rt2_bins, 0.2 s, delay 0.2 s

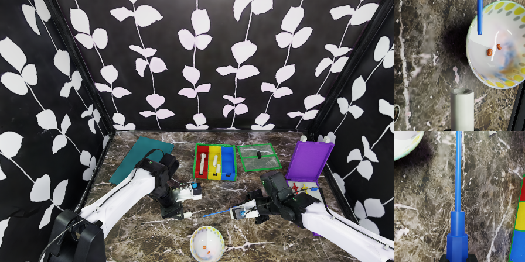R 246 -89 114, 25 62 -75, 86 21 46, 14. L 210 130 132, -20 -39 -90, -92 -25 31, 15. Camera -60 57 836, 70 2 -72, 2 -100 -1

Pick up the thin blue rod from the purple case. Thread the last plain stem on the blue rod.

0 128 128 128 128 128 128 255 128 128 128 128 128 128 255
